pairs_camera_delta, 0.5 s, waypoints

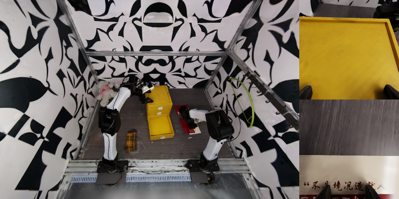R 371 219 959, 51 47 72, 18 76 -62, 42. L 8 -24 868, 82 24 52, 16 77 -61, 89. Camera 894, 2 -63 -78

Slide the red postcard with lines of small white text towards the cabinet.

R: position x=-18 y=-1 z=+0 rotation rx=+0.4 ry=+1.0 rz=-0.4 grip=+1 | L: position x=-5 y=+10 z=+12 rotation rx=-1.1 ry=-2.6 rz=+1.3 grip=+1
